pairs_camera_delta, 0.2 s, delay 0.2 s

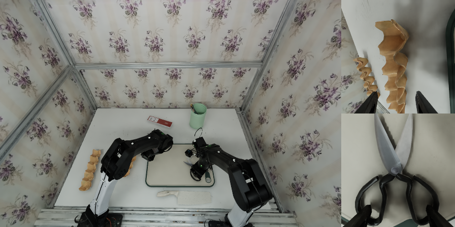R 166 323 904, -4 63 78, 70 -53 47, 75. L -182 236 940, -67 33 67, 68 63 37, 51. Camera 916, -2 -67 -74

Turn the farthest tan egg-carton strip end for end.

R: position x=+0 y=+0 z=+0 rotation rx=-0.1 ry=+0.0 rz=+0.0 grip=-1 | L: position x=-5 y=+2 z=+13 rotation rx=+1.6 ry=+1.0 rz=-0.4 grip=+1
